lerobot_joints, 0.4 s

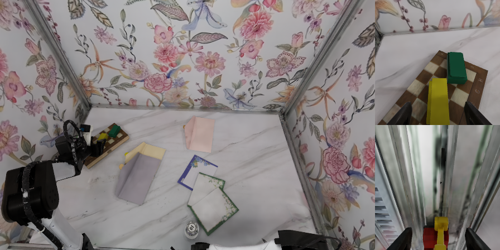R joints 90 86 45 -55 1 -1, 1 -106 19, 1 -12 -99, 100 1 0, 64. L joints 21 108 49 28 27 13, 466 403 78, 88 -14 -45, -15 -99 2, 64. Camera -41 -37 861, 62 2 -78, 5 -100 1
{"right_j1.pos": 89.5, "right_j2.pos": 86.1, "right_j3.pos": 44.6, "right_j4.pos": -55.1, "right_j5.pos": 0.9, "right_j6.pos": -0.6, "right_grip.pos": 68, "left_j1.pos": 21.0, "left_j2.pos": 108.0, "left_j3.pos": 49.1, "left_j4.pos": 28.5, "left_j5.pos": 27.2, "left_j6.pos": 13.2, "left_grip.pos": 68}

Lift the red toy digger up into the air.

{"right_j1.pos": 89.5, "right_j2.pos": 86.1, "right_j3.pos": 44.6, "right_j4.pos": -54.9, "right_j5.pos": 0.9, "right_j6.pos": -0.5, "right_grip.pos": 68, "left_j1.pos": 21.0, "left_j2.pos": 104.1, "left_j3.pos": 51.2, "left_j4.pos": 23.3, "left_j5.pos": 27.2, "left_j6.pos": 13.3, "left_grip.pos": 68}
